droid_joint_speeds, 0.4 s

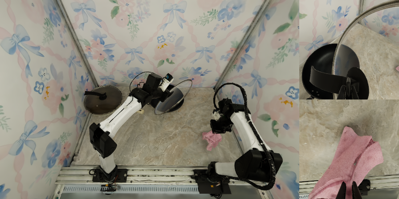R joints -8 78 72 -83 0 -1, 216 -333 161, 0 0 -100, -12 -99 0, 9. L joints -38 102 108 -37 7 9, 398 -31 330, 59 -62 -52, -75 -66 -6, 6. Camera -118 78 882, 63 -1 -77, 1 -100 1

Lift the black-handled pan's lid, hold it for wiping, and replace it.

[0.00, 0.00, 0.00, 0.00, 0.00, 0.00, 1.00, 0.19, -0.04, -0.17, 0.15, 0.56, -0.53, 1.00]
